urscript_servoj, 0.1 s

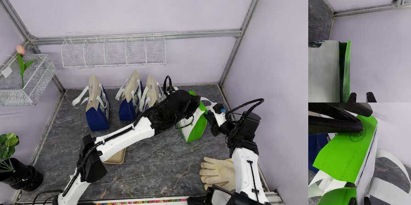R joints -26 61 38 -5 -55 -35, 323 -316 227, 83 49 -27, 55 -81 19, 8. L joints -62 132 130 -14 -15 -86, 361 -265 297, 66 -70 -28, 9 -29 95, 14. Camera -88 -67 824, 64 -1 -77, -4 -100 -2
servoj([-0.4618, 1.0594, 0.6640, -0.0879, -0.9541, -0.6120]) # right
rq_move(234) # right
servoj([-1.0755, 2.2975, 2.2691, -0.2389, -0.2556, -1.4972]) # left
rq_move(218) # left

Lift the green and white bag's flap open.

servoj([-0.4618, 1.0596, 0.6640, -0.0879, -0.9531, -0.6120]) # right
rq_move(236) # right
servoj([-1.0762, 2.3256, 2.2909, -0.2641, -0.2479, -1.4964]) # left
rq_move(220) # left
